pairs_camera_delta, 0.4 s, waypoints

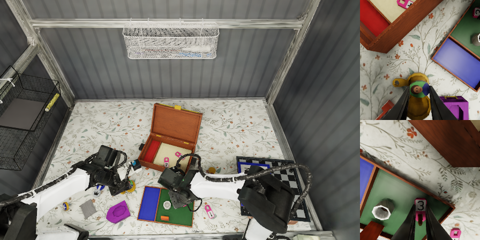R 8 320 855, -8 47 88, 92 -30 24, 21. L -217 263 865, 37 42 83, 49 67 -56, 39. Camera 882, 0 -63 -77

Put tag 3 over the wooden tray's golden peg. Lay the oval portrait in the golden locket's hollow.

R: grip=-21 | L: position x=-1 y=+2 z=+9 rotation rx=-0.1 ry=+0.1 rz=+0.1 grip=-39
